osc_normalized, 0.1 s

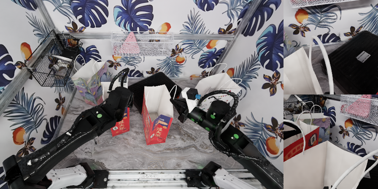R 255 -104 356, 72 69 -13, 70 -72 6, 3. L 337 113 326, 93 -9 -35, -12 -99 -6, 3. Camera -73 44 808, 63 -2 -78, -1 -100 2

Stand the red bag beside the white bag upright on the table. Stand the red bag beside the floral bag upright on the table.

[0.107, 0.120, 0.028, 0.000, 0.010, 0.002, 1.00, -0.061, 0.131, 0.039, -0.013, -0.003, -0.049, 1.00]
